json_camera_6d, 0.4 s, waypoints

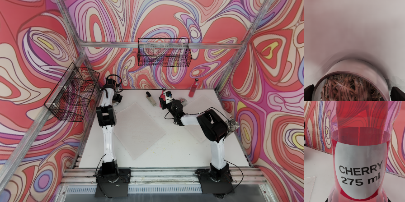R 82 -29 960, -46 -64 62, 89 -35 30, 47. L -336 -13 1117, -16 33 93, 96 28 7, 93. Camera 883, 1 -64 -77
{"right": {"position": [0.082, -0.029, 0.960], "rotation": [-0.027, -0.683, -0.730, 0.886, -0.354, 0.299], "gripper": 0.047}, "left": {"position": [-0.336, -0.013, 1.117], "rotation": [0.240, -0.900, 0.363, 0.957, 0.283, 0.067], "gripper": 0.093}}

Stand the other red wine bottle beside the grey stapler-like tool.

{"right": {"position": [0.082, -0.026, 0.964], "rotation": [-0.035, -0.692, -0.721, 0.886, -0.355, 0.297], "gripper": 0.040}, "left": {"position": [-0.336, -0.020, 1.113], "rotation": [0.242, -0.905, 0.349, 0.956, 0.284, 0.073], "gripper": 0.094}}
